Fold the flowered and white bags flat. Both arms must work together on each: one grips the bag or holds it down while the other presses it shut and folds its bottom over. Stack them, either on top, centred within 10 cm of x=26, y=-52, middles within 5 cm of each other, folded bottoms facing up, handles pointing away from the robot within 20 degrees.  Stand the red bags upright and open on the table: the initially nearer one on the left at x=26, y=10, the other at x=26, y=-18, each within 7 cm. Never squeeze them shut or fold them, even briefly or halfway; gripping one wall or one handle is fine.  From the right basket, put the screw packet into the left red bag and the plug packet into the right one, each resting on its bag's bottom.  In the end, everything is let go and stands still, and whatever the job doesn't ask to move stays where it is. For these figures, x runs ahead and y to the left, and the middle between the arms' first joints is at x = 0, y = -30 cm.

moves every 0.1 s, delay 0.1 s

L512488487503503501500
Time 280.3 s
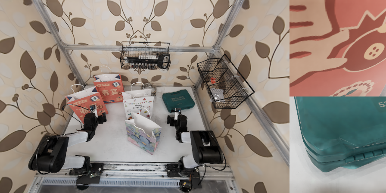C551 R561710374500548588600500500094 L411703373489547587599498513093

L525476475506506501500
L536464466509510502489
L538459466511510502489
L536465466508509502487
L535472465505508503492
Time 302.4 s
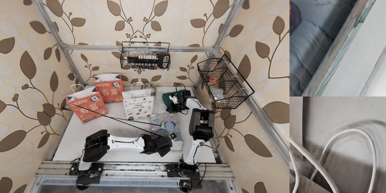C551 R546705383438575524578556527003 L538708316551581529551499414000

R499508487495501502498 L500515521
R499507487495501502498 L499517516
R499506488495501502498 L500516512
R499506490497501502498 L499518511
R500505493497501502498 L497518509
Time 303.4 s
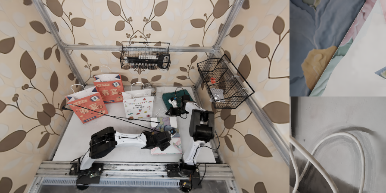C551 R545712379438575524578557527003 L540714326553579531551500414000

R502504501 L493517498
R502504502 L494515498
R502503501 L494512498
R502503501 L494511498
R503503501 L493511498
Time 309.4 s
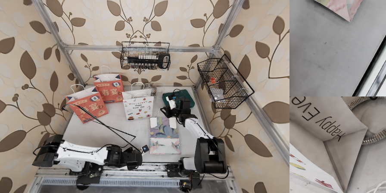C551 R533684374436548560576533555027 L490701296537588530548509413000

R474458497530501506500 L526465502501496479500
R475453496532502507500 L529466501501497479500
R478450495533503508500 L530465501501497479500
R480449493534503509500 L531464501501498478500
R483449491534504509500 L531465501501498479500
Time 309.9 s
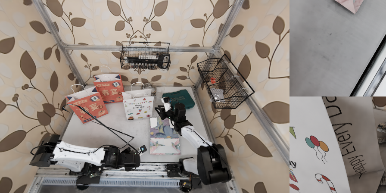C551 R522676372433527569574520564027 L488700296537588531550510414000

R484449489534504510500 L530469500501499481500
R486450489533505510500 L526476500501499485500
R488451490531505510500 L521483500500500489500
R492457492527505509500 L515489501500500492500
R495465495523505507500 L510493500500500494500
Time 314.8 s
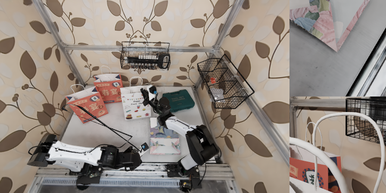C551 R495642384435481574575502566003 L496692296551580532552501415000

R508479510473497511498
R511481507472497509498
R515482505472499508498
R519485502472499507498
R521489499472500506498
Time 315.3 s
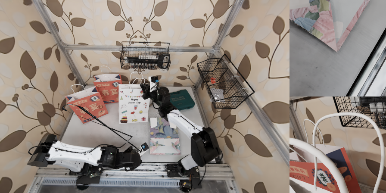C551 R496638390434499576572530563003 L496692296551580532552501415000

R524494496472501504498
R526497493472501502498
R529500490472501501498
R531503488472502500498
R533510486473502498498
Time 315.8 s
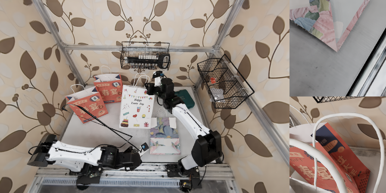C551 R503639391437525573573550546003 L496692296551580532552501415000

R534516485472502497498
R536524484473501496498
R537529485473501495498
R526526487479500496498
R524528487481498496498
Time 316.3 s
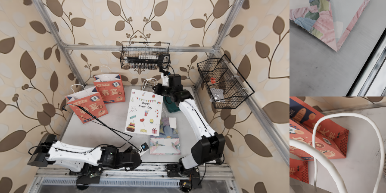C551 R517647388442551564578558524003 L496692296551580532552501415000

R526527487483498496498
R526523489485497496498
R528523491486497496498 L515501499
R526525491486496496498 L529502498
R527527490486496496498 L544500497
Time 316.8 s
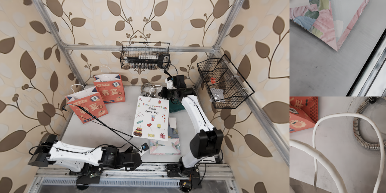C551 R527659385447568550582556511003 L497694296549581532552502415000

R520519491490496497498 L539492497500500496500
R520520491490495497498 L542488497500500493500
R520521491491494497498 L543489497500500494500
R523525493490494497498 L549491496500499495500
R520521493491495498498 L541492496500499495500
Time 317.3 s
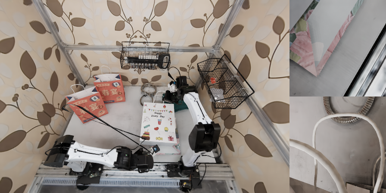C551 R535671382451579536586551505003 L511696295547582532551504414000

R517517493493495499498 L534492497500499495500
R514512493495495500498 L528491498500499495500
R513509494496495501498 L529491498500499496500
R512509495496496501498 L526492498500499496500
R509507496497497501498 L521493498500499497500
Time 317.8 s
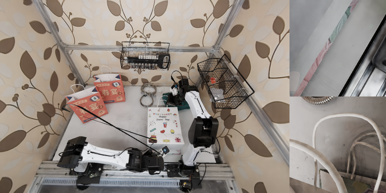C551 R542680381453584526588547505003 L523696293549581531551502414000

R507504496498497502498 L516495498
R507502496498498502498 L515495498
R507503496498499502498 L514495498
R507504496497499502498 L514494498
R507504496497499502498 L514494498
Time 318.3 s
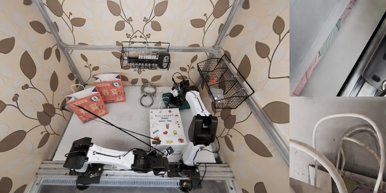C551 R544684380453586522588546506003 L528696293550581531551502414000

R506503496497499502498 L511494498
R505500497498500502498 L508495498
R503497497 L505495498
R503495497 L505495499
R503495497 L505495499
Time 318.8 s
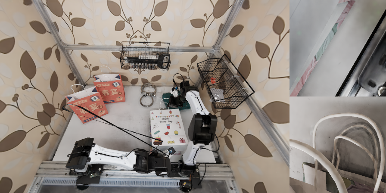C551 R545686380454586520589546507003 L530696293550581531551502414000

R503495498 L505495499
R502495498 L504495499
R500495498 L503497499
R498495499 L501498500
R498496499
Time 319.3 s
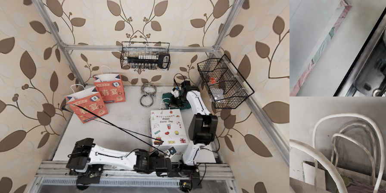C551 R546686380453586519588547506003 L531695292551580531552501414000

R499497500
R500497500
R500498500
R500498500
hold
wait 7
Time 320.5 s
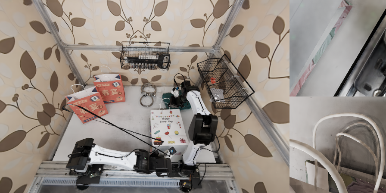C551 R546685379452585519588548506003 L531695292551580532552501414000

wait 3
R500507500 L503500507
R500513500501501500498 L507500514
R500518499 L510500519
R500522500 L510502522
R500521503502502500498 L510503522
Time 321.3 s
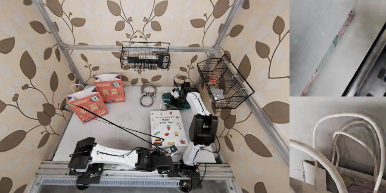C551 R546687379452585520588548506003 L533694296551580533553501415000

R501521504503502500498 L511503520
R501516503502502500498 L509502526499503500500
R501509503 L506502532499503500500
R501505503502502500498 L504504535499503500500
R501507497501501500498 L506504538
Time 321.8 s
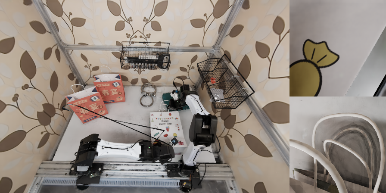C551 R546692380452585523588548507003 L535695304550581532554501416000

R500511490 L507507540
R500514484495501500498 L506510542
R497516478493500501498 L504516543
R497517475493500501498 L503521542
R496517474493501502498 L503524538
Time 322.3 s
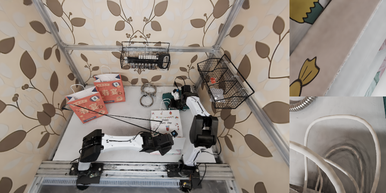C551 R548693384454582533589545512003 L537698316551581529551499414000

R496518473492501502498 L502526536
R496516475491502503498 L500523528
R496515477490502503498 L499524522
R496514479491502503498 L499523517
R496512481492502503498 L498520513
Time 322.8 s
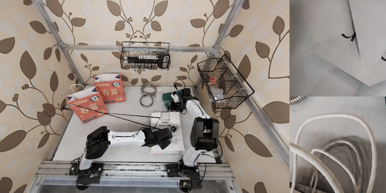C551 R548696381454582535589544514003 L539704325551580530552499415000

R496515478492502503498 L497519513
R496517476492502503498 L496517512
R496518475492502503498 L496515512
R496517478493502503498 L495515512
R497516480495502503498 L494515512
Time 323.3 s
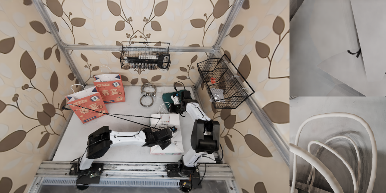C551 R547698377454581536589544514003 L540706326553580529551498414000

R497512486497502503498 L494516508
R497508492498501503498 L494518504501501503500
R498505496498501503498 L494519504
R497505497498501503498 L494518504
R497505496497501503498 L494517503
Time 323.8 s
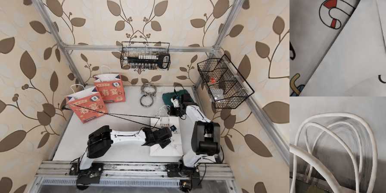C551 R547701374454582535589544513003 L540706328553579531552499415000

R496505495497501503498 L494517502500501503500
R496505495497501503498 L494517501500501503500
R496505495497501502498 L494516502500501503500
R497503495497501502498 L495514501
R498501496497501502498 L495512501499500503500
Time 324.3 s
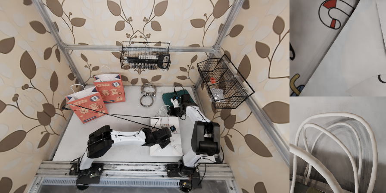C551 R547702374454581536589544514003 L540708328553579532552499414000

R498501496496501502498 L495510500499500503500
R498501495496501502498 L495509499499500503500
R498501495496501502498 L495508499
R498501495496501502498 L496507499
R498501496496501502498 L496506499
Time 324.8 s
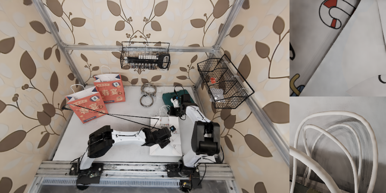C551 R547702374454581536589544514003 L540709328553579532551500414000

R498501496497501502498 L497505499
R498501496497501502498 L497504499
R498501497497501502498 L498503499
R498501497 L498503499
R498500498 L499502499
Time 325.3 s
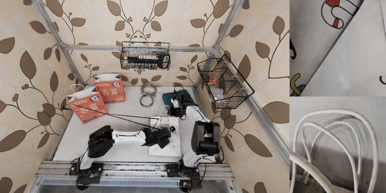C551 R547702374454582535589545512003 L539710328552580531551500414000

R498500499
R498500499
R498500499
R497499500
R498499500
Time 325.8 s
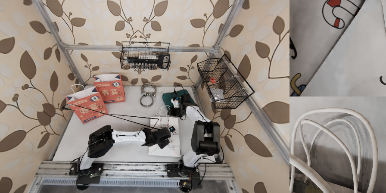C551 R547702373454582534588546511003 L538711328551580531551501414000

R498499500
R498498500
R498498500
R499498500
R499499500501499501526
R498499500501499500526
R503500505504498497518 L502496501
R510502514510497491500 L505487501501500496500
R512502517512497489500 L505488501501500497500
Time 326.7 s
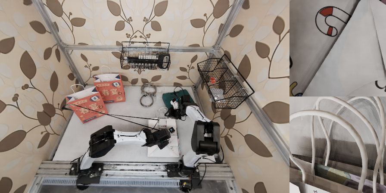C551 R543701369445579526583556503028 L537714328549582530551501414000

R512502517512497489500 L504488501501500497500
R516491513511498490500 L504488501501500497500
R519480507509498492500 L504488501501500497500
R522469500506499494500 L499473499501500497500
R523462495505500495500 L494459496501500497500
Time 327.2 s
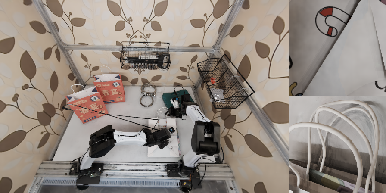C551 R545699371449580530585551510028 L537714328549582530551501414000

R526453487505503494500 L477448502505494496514
R527448479504504493500 L464440510510489494505
R528451476504506491500 L458450515512485495500
R529456476505507491500 L459464519512484496500
R529467476503507491500 L464475521512484497506
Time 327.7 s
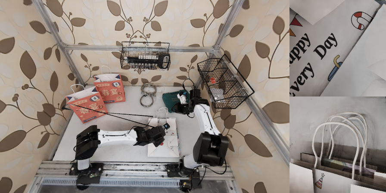C551 R553679367454579540588546511028 L527698330549577540558506419001

R530471476503508490500 L465479521512484497507
R530471477504508490500 L467474522513483495506
R530470476505508490500 L470469522514484493500
R530468476506509489514 L469468523514483493505
R531468476507509489514 L468469524515484493505
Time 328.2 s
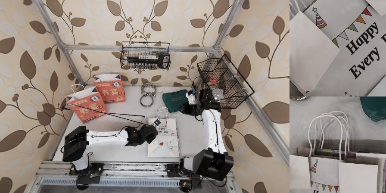C551 R562665359464579549592538506031 L513694337540571558571516431005

R530470476506509489507 L467471524514484493500
R530470476506510489512 L465471523514484494500
R530470477507510489512 L464469523515483493500
R529470478507510489506 L464469522515484493500
R530469479507510489512 L462470522515484494505
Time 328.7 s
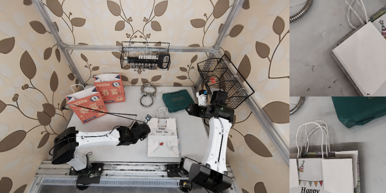C551 R571651350478576561596529498053 L500687345530561574582523447008

R529467481507510488512 L461470522515484494505
R529467482507510488507 L461470521514484494500
R529467485507509488513 L460470519514484495500
R530466488506509488513 L459469518514484495500
R530466490506509488507 L459470517515485496500
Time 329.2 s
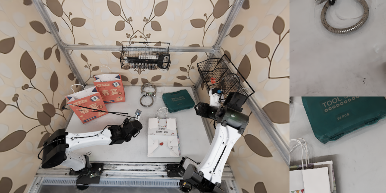C551 R581637344495570571598518489074 L485680353517549586591525467013

R532467495505508489512 L458471516514485496506
R534470498505508490512 L458471514514485497506
R533471500504507491507 L459470513514485497500
R535474502504506492505 L459471511514484497500
R537475503504504493505 L458472510513484496500
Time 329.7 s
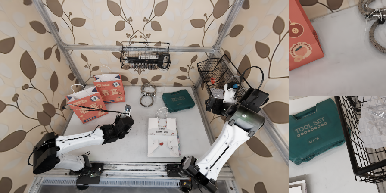C551 R593622341512563577598507480090 L469673360502536593596526488018

R538478504503504493500 L459473508513485496500
R526487503502502495500 L458473507513484496506
R513496502 L457472506513483496506
R504500499 L463475505512484497500
R504500499 L461475503512483497500
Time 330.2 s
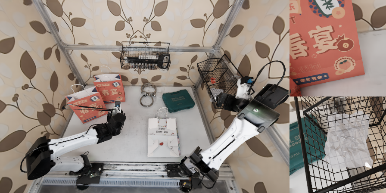C551 R603615342519559578597502476093 L455666364486525596597523508024

R504500499 L459476502512483497500
R505500499 L464478501511485497500
R505500499 L462476501512484496500
R504500500 L461476501512483496500
R503500500 L467480500510485497500
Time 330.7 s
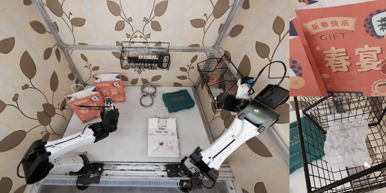C551 R603615342519559578597501476093 L439659367465514593593517532024

R502500501 L466479499511484496500
L468480499511485496500
L468482500510485497500
L472484500509487497500
L478488501507490498500
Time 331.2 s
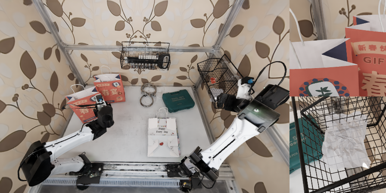C551 R603615342519559579597501476093 L426653368447505585585509552024

L482491502505492498500
L486494502504494499500
L489494502503495499500
L491494502503496499500
L492494503503496499500
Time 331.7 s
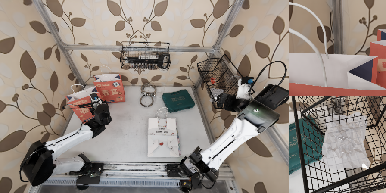C551 R603615342519559579597500476093 L419651369439502579579504561024

L492494503503496499500
L492493503504496499500
L495492502503498499500
L498492502503499499500
L500493501
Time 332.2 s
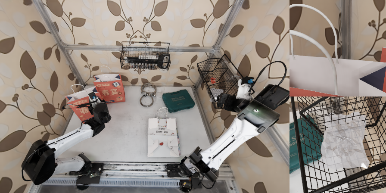C551 R604615342520559579597500475093 L415651370435502576576503564024

L501493501
L501494501
L501494501
L501494501
L501495501
